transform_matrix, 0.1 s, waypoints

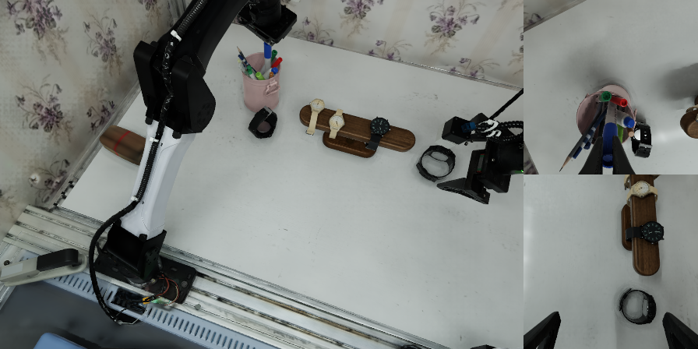R 335 -188 164, 22 57 -79, 97 -1 26, 94. L 502 211 194, 35 2 -94, -34 -93 -14, 11. Camera -100 14 714, 47 17 -87, 33 -94 -1
right matrix: -0.140 0.966 0.215 0.335 0.823 -0.008 0.568 -0.188 0.551 0.257 -0.794 0.164; gripper: 0.094
left matrix: 0.876 -0.337 0.346 0.502 -0.365 -0.931 0.017 0.211 0.316 -0.141 -0.938 0.194; gripper: 0.011

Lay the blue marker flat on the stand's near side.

right matrix: -0.137 0.967 0.214 0.334 0.827 -0.008 0.562 -0.189 0.546 0.254 -0.799 0.163
left matrix: 0.854 -0.315 0.415 0.481 -0.348 -0.937 0.006 0.208 0.387 -0.150 -0.910 0.257; gripper: 0.007
